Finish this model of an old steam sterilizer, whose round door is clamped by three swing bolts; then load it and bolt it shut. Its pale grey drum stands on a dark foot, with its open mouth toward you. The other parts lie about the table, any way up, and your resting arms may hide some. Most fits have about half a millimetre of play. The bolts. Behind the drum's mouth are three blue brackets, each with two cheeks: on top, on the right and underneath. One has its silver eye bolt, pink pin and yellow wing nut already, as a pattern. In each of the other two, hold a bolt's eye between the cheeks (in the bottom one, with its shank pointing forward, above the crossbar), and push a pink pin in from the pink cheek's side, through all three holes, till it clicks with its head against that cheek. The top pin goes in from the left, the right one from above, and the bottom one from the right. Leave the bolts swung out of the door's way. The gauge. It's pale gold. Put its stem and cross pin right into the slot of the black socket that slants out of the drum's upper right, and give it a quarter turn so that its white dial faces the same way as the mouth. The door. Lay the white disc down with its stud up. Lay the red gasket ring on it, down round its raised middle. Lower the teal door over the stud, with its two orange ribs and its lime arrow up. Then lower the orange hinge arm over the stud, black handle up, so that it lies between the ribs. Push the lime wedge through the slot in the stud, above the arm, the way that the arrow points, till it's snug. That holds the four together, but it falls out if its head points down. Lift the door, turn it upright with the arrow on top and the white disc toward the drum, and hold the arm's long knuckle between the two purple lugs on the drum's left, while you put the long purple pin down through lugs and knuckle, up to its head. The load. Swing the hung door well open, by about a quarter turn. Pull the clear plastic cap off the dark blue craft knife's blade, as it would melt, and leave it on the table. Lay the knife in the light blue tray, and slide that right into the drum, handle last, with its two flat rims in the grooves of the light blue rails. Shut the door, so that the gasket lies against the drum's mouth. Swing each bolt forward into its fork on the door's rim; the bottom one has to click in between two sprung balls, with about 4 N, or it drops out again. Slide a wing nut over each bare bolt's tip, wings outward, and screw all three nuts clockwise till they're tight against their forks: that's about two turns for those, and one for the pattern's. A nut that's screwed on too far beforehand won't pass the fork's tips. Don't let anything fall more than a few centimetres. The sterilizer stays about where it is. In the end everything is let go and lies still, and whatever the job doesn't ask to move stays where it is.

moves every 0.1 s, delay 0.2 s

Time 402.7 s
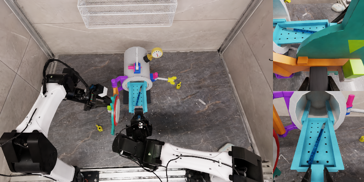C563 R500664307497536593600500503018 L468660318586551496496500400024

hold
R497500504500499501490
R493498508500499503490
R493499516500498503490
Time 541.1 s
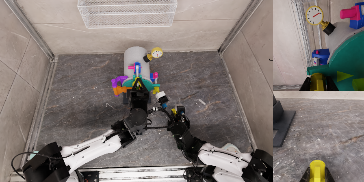C563 R547693319498543590600499503021 L500637333500498600481598502022

L496498501500497508490
L496498501500497503490
L496498501
L497498501
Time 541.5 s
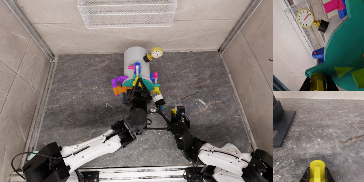C563 R547693319498543590600499503021 L500637333500498600459591502022

L497498500
L497498500
L498498500
L498498500
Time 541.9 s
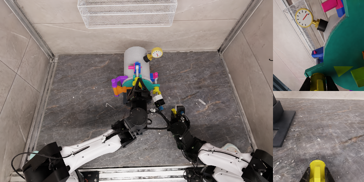C563 R547693319498543590600499503021 L499637333499498600458591501022

L498498500
L499498500
L499498500
L499498500
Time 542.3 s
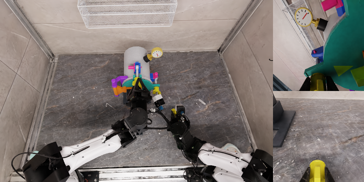C563 R547693319498543590600499503021 L499637333498498600458591501022

L499498500
L499498500
L499498500
hold
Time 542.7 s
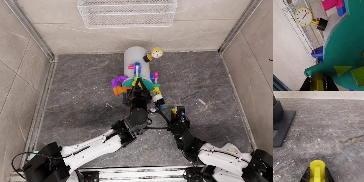C563 R547693319498543590600499503021 L499637333498498600459591500022

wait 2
L499498500501500499534
L499498500501500499534
L501498500501501499522
L505498500501504500500
L506499500501504500500
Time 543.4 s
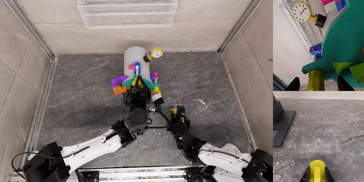C563 R547693319498543590600499503021 L497637333494498600459591499054

L506499500500504500500
L505500499500504501500
L504500498
L502501498500502479500
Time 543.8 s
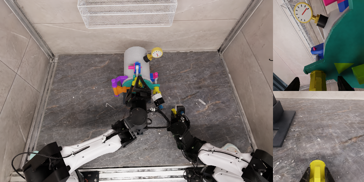C563 R547693319498543590600499503021 L498637333495498600460592500054

L500501499500502456500
L500501499500502437500
L499501499500502427500
L499501499500503422500
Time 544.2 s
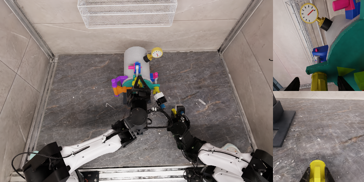C563 R547693319498543590600499503021 L499637333497498600480598502054

L499501499499503420500
L499502499499503419500
L499502499499503418500
L499502499499502418500
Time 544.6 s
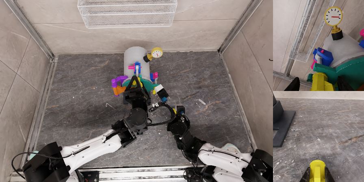C563 R547693319498543590600499503021 L499636333497497600551586504054

L499502499499502418500
L499502499499502419500
L499502499500502419500
L499502499500502419500
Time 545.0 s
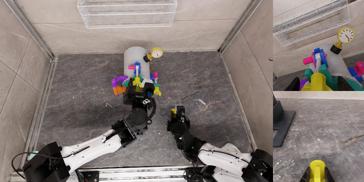C563 R547693319498543590600499503021 L499636333497497600597524503054

L499503499499502419500
L499505499499502419500
L499506499498502420500
L499505499498501443500
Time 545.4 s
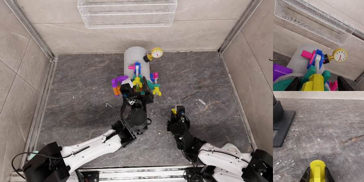C563 R547693319498543590600499503021 L499636333497496600585447500054

L499506499498500466500
L499506499498500485500
L499506499498499494500
L499506499
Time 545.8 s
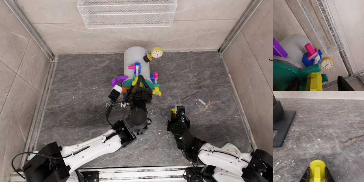C563 R547693319498543590600499503021 L499635333497496600543410498054

L499506499
L499506499498499502500
L500505499499499503500
L500504499499500503500
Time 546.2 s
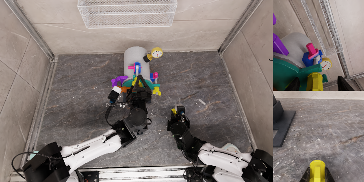C563 R547693319498543590600499503021 L499636333497497600538408498054

L500503499
L500503500
L500502500
hold
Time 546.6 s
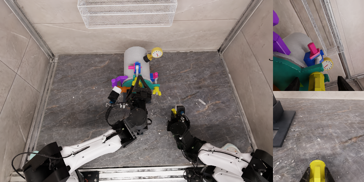C563 R547693319498543590600499503021 L499636333496497600539408499054

hold
hold
hold
hold
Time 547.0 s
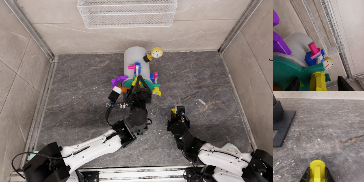C563 R547693319498543590600499503021 L499637333496498600540408499054

hold
L501500500500500500460
L501500500500500500460
L500500500500500500475
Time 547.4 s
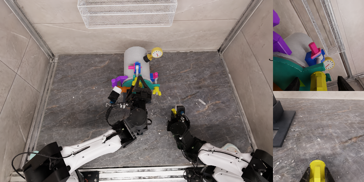C563 R547693319498543590600499503021 L499637333496498600541409500045

L500500500500500500489
L500499500500500499489
L500499500500500500490
L500499500500499521490
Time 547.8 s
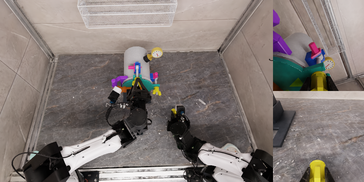C563 R547693319498543590600499503021 L499637333496498600541409500021

L500499500500499543490
L500499500500498560490
L500499500500498570490
L500500500500498575490
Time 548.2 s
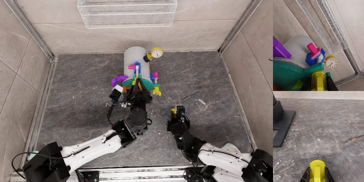C563 R547693319498543590600499503021 L499637333496498600559420501021

L501500500500498577490
L501500500500498557490
L500500500500499537490
L500500500500499520490
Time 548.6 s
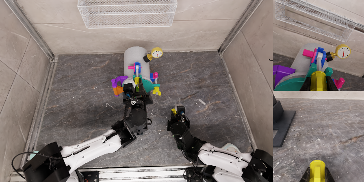C563 R547693319498543590600499503021 L499637333497498600596473503021

L500500500500500512490
L500501500500500509490
L500501499500500508490
L500501500500500506490
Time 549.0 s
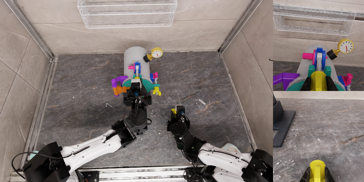C563 R547693319498543590600499503021 L499637333497498600600492503021

L500501500500500504490
hold
hold
hold
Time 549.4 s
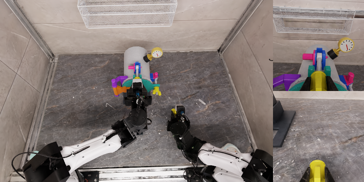C563 R547693319498543590600499503021 L499637333497497600600496503021

L500501500500499513490
L500501500500499524490
L500501500500499522490
L500501500499499517490
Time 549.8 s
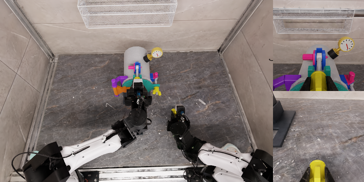C563 R547693319498543590600499503021 L499637333497497600600501503021

L500501500499499512490
L500501500499499509490
L500501500499499508490
L500501500499499507490
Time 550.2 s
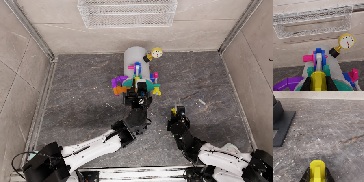C563 R547693319498543590600499503021 L499637333497497600599512503021

L500501500499499506490
L500501500499499504490
L500501500499500503490
hold
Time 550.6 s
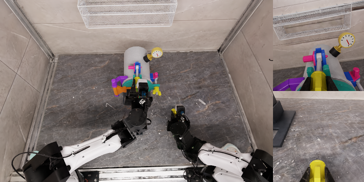C563 R547693319498543590600499503021 L499637333497497600599516503021

hold
hold
L501500500500500500531
L501500500500500500531
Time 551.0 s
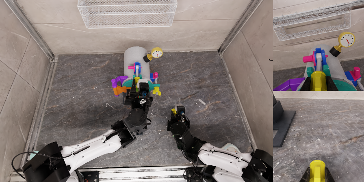C563 R547693319498543590600499503021 L499637333497497600598518504021

L500497500501500494520
L499492501503500487500
L498491501503500486500
L498491501503500486500
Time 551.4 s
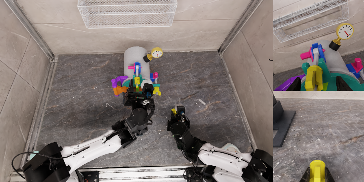C563 R547693319498543590600499503021 L499639332497500600595531502050

L497490498504499485500
L496491495504499485500
L496493489503499489500
L496498484501499493500
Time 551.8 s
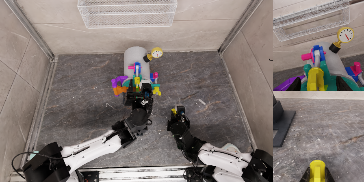C563 R547693319498543590600499503021 L499638332497498600597523503050

L497501477500500497500
L496501473
L495497474499501499500
L494495476499502501500
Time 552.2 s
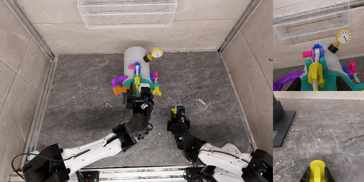C563 R547693319498543590600499503021 L500638328497498600598519503050

L489491483499502502500
L485491489498502504500
L484492493498502505500
L485493494497502506500
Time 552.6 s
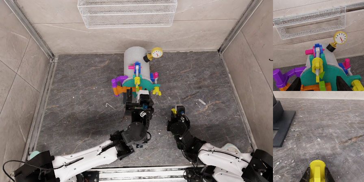C563 R547693319498543590600499503021 L499634321499497600599517501050

L487497494496504507500
L489499494496505509500
L491501493495509510500
L493502494494512511500
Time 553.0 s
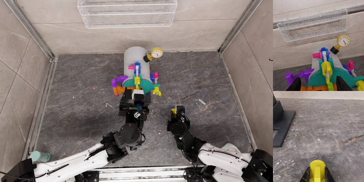C563 R547693319498543590600499503021 L494629318501498600598518499050

L492506500492516513500
L491509506491519514500
R501498501501501500490 L486516515488518513500
R502496502502502499490 L484520520485518513500
